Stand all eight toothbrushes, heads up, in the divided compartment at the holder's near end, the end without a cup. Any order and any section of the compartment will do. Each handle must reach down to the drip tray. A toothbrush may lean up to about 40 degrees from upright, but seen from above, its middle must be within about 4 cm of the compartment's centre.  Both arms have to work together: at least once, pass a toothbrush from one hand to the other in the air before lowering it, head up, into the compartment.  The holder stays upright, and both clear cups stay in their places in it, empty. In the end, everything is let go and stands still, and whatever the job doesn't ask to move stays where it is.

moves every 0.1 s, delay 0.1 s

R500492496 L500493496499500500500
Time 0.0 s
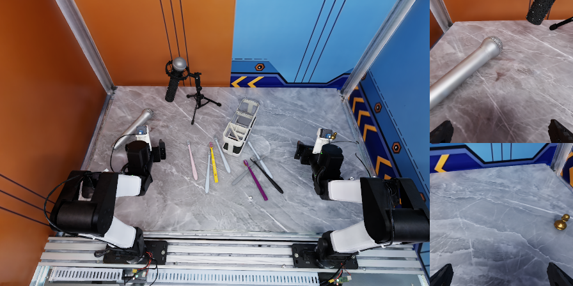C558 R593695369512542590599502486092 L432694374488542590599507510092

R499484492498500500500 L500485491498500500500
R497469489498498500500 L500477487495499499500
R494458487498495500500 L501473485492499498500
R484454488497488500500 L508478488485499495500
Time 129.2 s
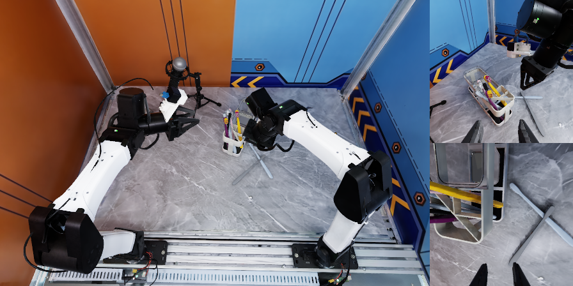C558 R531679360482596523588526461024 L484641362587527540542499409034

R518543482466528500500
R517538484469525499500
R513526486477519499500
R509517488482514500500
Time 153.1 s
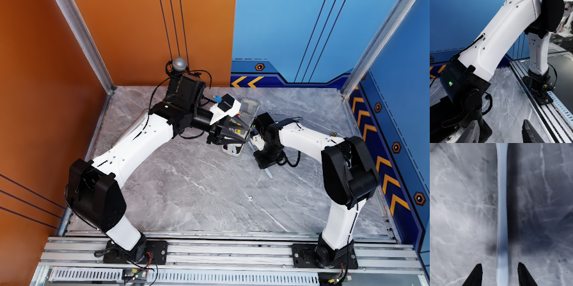C558 R548709353498600503590500544034 L520635341594520473472500404041

R504517495496500499500
R504516495496500498490
R504515495496500498490
R505514495497500498494
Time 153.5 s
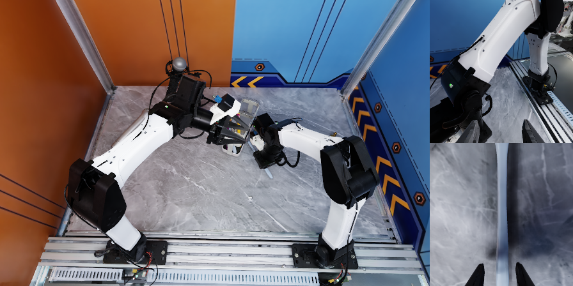C558 R548710353498600503590500544027 L520635341594520473472500404041

R504514495497500498500
R504512495497500499500
R503508496
R502504498499500500476
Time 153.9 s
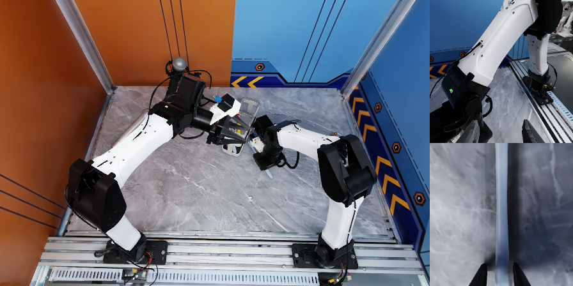C558 R548713352499600500590501544024 L520635341594520473472500404041

R501501500500500500476
R500501499500500500488
R500501499499500500488
R500501499499500500488
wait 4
R500490500502500501490
R500479500504499502490
R503461498508499505490
R505442496513499508490
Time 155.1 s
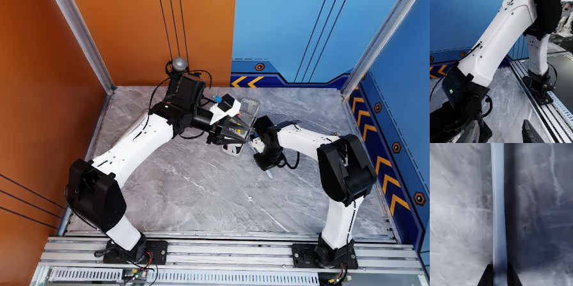C558 R549713352499600500590500544012 L520635341594520473472500404041

R505427494519498514490
R504423493522497518490
R496434491523495524490
R488444492524493528490
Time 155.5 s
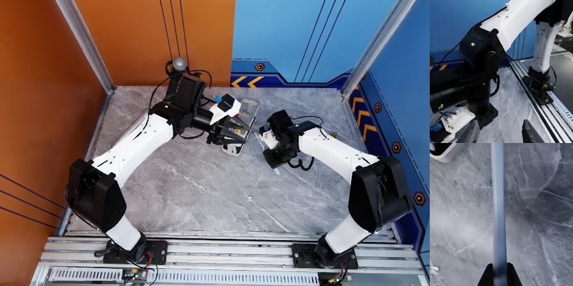C558 R552694349488598517589504545012 L520635341594520473472500404041

R477455495526490533490
R469459498529488537490
R463458501531485539490
R460454503534482539490
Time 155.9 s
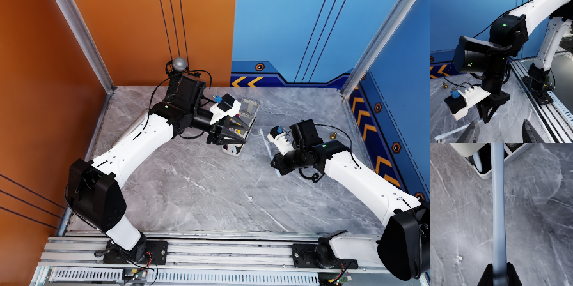C558 R550686343461586533584518552012 L520635341594520473472500404041

R460450505537479538490
R461447503539478537490
R463444500541476534490
R465439497543475532490
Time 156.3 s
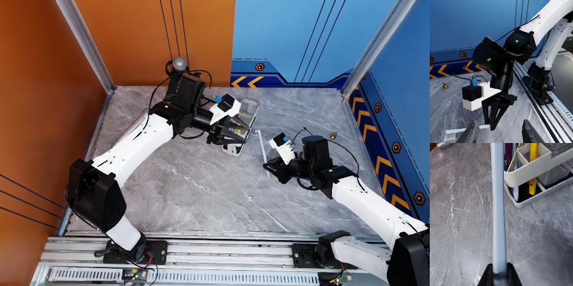C558 R542684341431559542567529569012 L520635341594520473472500404041

R467438496543475529490
R470440494543476527490
R474450493537478522490
R478457491532480519490
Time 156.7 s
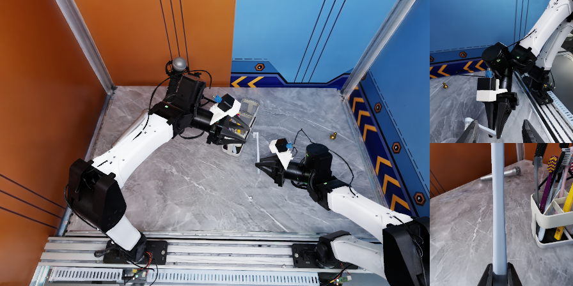C558 R533677340412528539545519587012 L520635341594520473472500404041

R483461492526484515490
R487466492522488512490
R492471493517492508490
R494475493513495506490
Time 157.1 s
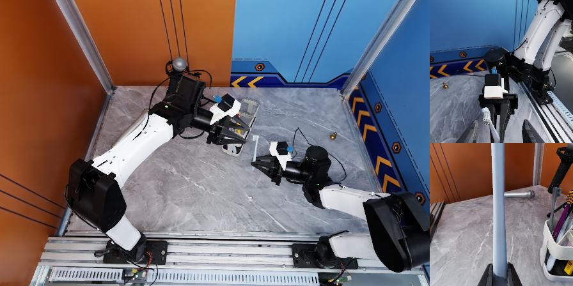C558 R530673339406512531532508594012 L520635341594520473472500404041

R495479494509496505490
R496483495507497504490
R496485495506498503490
R496486496505498503490
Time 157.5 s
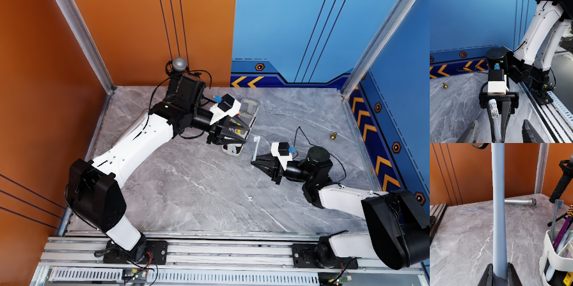C558 R529670339405508529529503596012 L520635341594520473472500404041

R497488496504498502490
R499490498503499502490
R500492499
R500495500
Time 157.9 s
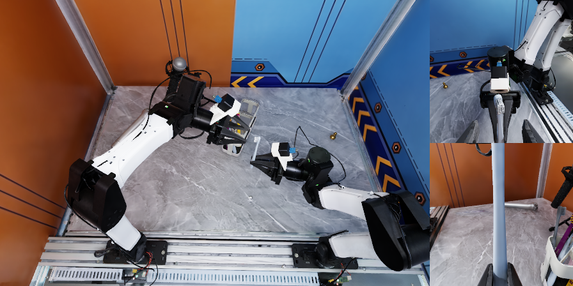C558 R528668338404506528528501596012 L520635341594520473472500404041

R500498500
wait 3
L504500501
L507499502501499499500
L514501499
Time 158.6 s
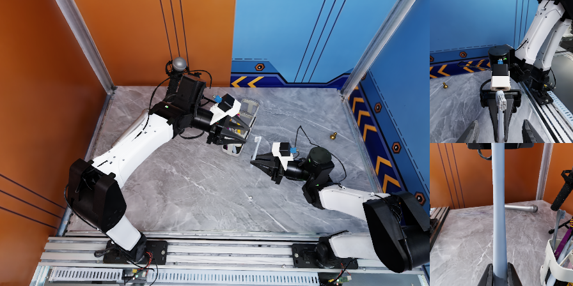C558 R528667338404505528528500596012 L521635341594520473472500404041

L519504497500499499500
L521506495
L520505496
L518504498499499499500
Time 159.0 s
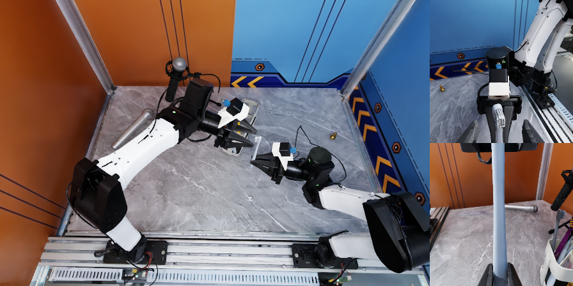C558 R528667338404505528528500596012 L527636338594520472471500404041

L517505498
L514504499
L510504500
L506502502500499500483
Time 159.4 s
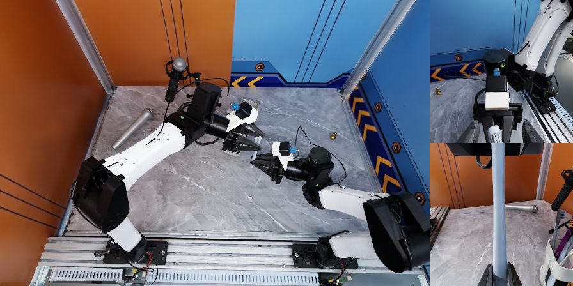C558 R528667338404505528528500596012 L532637336594519472471500404041

L502502502500499500483
L501502502499499500490
hold
hold
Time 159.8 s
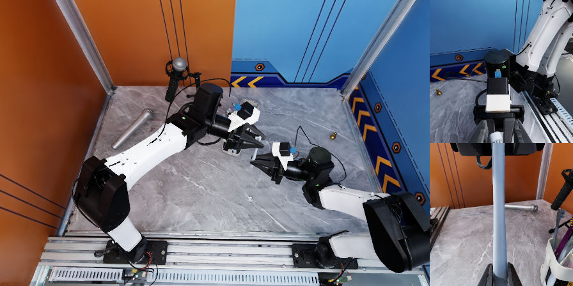C558 R528667338404505528528501596012 L532637337594519472472499404025

hold
L501502501500500500475
L500501500500500500475
L500501500500500500490
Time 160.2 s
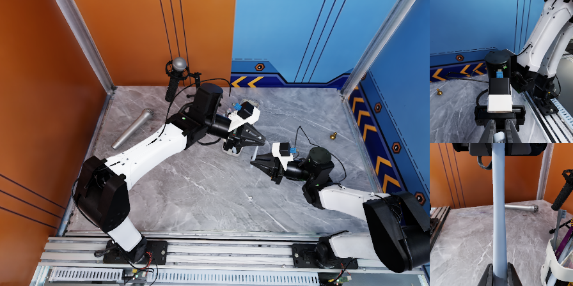C558 R528667338404505527527500596012 L532637337594519473472499404011

L500501500500500500490
L500501500500500500490
hold
hold
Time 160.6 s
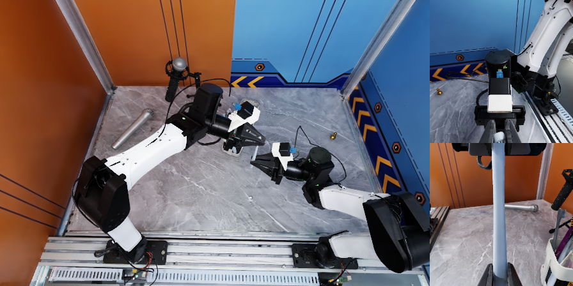C558 R528667338404505527527500596012 L532638337594519473473499404010

hold
hold
R500499500501500500523
R500499500501500500523
R500499500501500500518
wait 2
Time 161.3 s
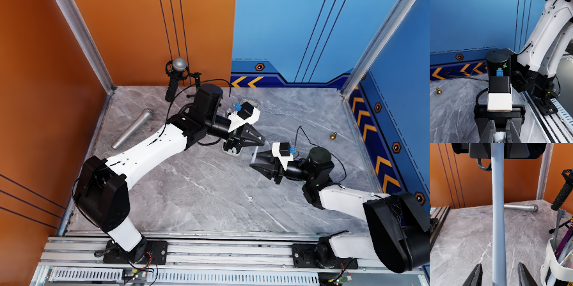C558 R528667338404505527528500596034 L532638337594519473473499404010

hold
R500499499
R499498498501499500500
R504498494501498500500 L500499499
R508498491500497500500 L500498498
R520501491498498499500 L496496499
R531507491494500497500 L493494500500499501490
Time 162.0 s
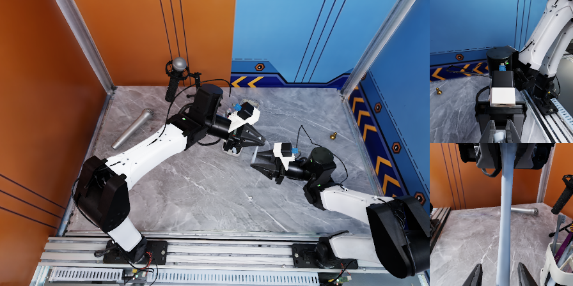C558 R530664336404503527527497596034 L532638337594519473472499404010

R537509498490504495500 L486490506500494503490
R535510503487506494500 L481484511500489504490
R527501514486508493500 L475477521501479507490
R520490525486509491500 L472469527503470508490
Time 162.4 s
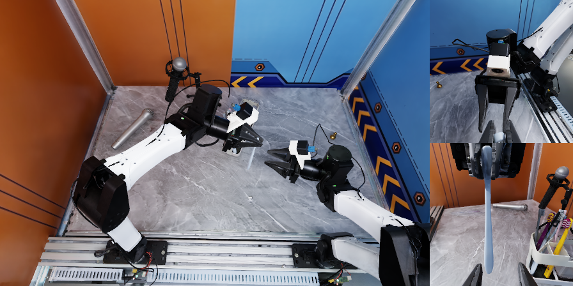C558 R540662338406507534534498594034 L530640338595523477477496403010

R516477532488510489500 L472466531503462509491
R516473537489513488500 L472468535501456509490
R515476535489513488500 L472472539500451506491
R514482533489512488500 L472474541499448504491
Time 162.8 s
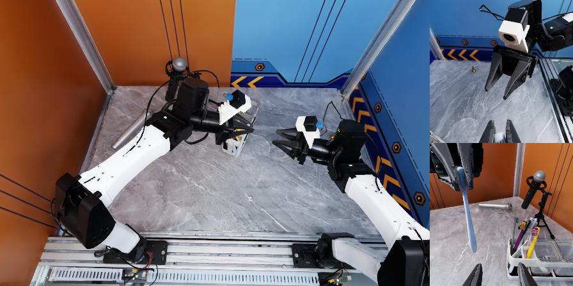C558 R545644350412516544544496590034 L522632348593532515516500401010

R512496527488509491500 L472476539499447500491
R510504520489507493500 L471478539499447497491
R508513510490505495500 L471477537500449493491
R506514506492504497500 L472475534502451489491
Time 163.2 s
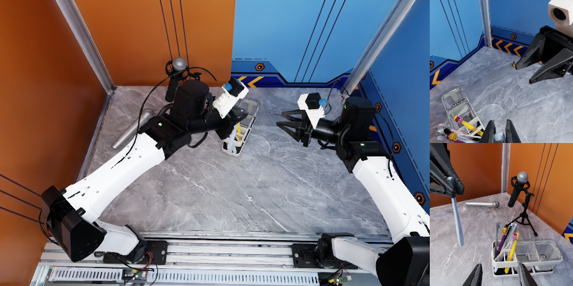C558 R547639357416524549550497587034 L518628357577536553557500418010

R505512504495502498500 L480476534504459488491
R504510504496502498500 L486478535505466488491
R504509504497501499500 L496488541504475490491
R504508504497501499500 L506497545503483492491
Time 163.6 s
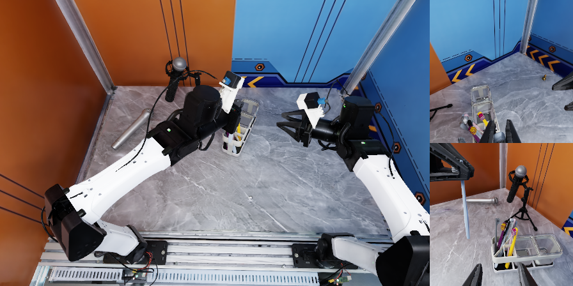C558 R548641357417526550551499586034 L516627365557532576580498440010

R503506503 L511498543504489493491
R502503502 L511494539504493494491
L507486530505494493491
L502481524505495493491
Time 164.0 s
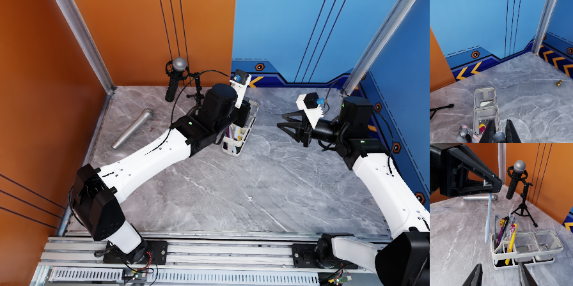C558 R549642358418528550552500586034 L523635376553534578583498445010

L498478515505496493491
L496478511505496494491
L495479508505496494491
L495480508504496495491
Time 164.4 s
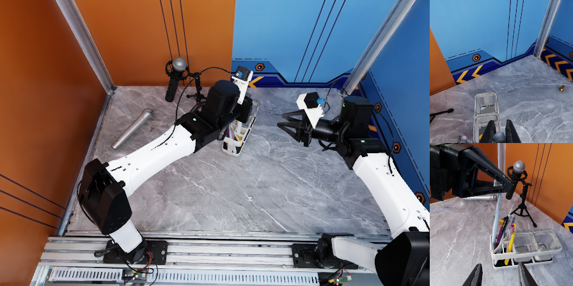C558 R549642358418528550552500586034 L524634378553532579584497445010

L495481507504496495491
L495482507504496495491
L496485506503497496491
L496489505502498497491
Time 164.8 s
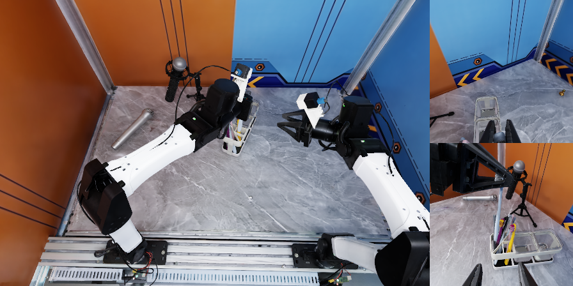C558 R549642358418528550552500586034 L523632379552529580584496447010

L498493502
L500498501500500499493
L501501499500500500493
L501501499500500500493
